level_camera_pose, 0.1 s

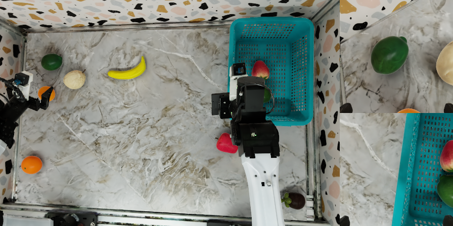R 106 691 105, -8 87 49, 100 4 8, 94. L -579 758 168, 15 62 77, 88 28 -39, 94. Camera 854, -12 99 7, 99 12 0
R527673276492587549600504508094 L355689292515562577588528461094

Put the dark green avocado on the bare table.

R537671273499591541600502497094 L354693298532569565578520441094
